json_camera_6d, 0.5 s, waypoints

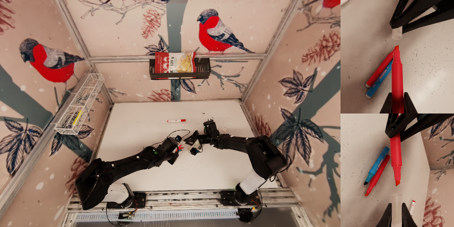R 101 177 877, -84 21 50, -41 -84 -35, 14. L 22 236 823, 39 18 90, 75 50 -42, 14. Camera 881, -1 -64 -77
{"right": {"position": [0.101, 0.177, 0.877], "rotation": [-0.343, 0.499, -0.796, -0.415, -0.840, -0.349], "gripper": 0.014}, "left": {"position": [0.022, 0.236, 0.823], "rotation": [0.530, -0.846, -0.062, 0.754, 0.503, -0.422], "gripper": 0.014}}

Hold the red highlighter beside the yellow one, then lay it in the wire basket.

{"right": {"position": [0.084, 0.190, 0.867], "rotation": [-0.296, 0.511, -0.807, -0.442, -0.822, -0.358], "gripper": 0.000}, "left": {"position": [0.021, 0.237, 0.824], "rotation": [0.532, -0.845, -0.056, 0.755, 0.504, -0.419], "gripper": 0.000}}
